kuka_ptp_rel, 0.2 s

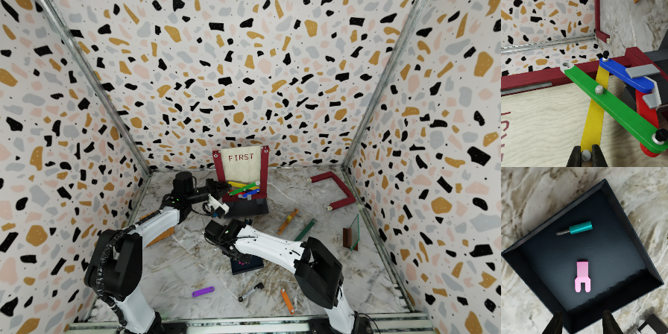R joints 58 118 95 -66 11 80, 236 18 83, 19 -8 -98, -37 -93 0, 31. L joints -14 106 69 17 48 111, 453 67 216, 43 -88 -22, -2 24 -97, 8. Camera -43 -27 865, 68 0 -73, -2 -100 -2

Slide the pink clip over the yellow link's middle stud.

R: PTP_REL {A1 -0.42, A2 0.50, A3 -3.59, A4 4.83, A5 -0.10, A6 -0.45}
R: GRIP(32.0)
L: GRIP(0.0)
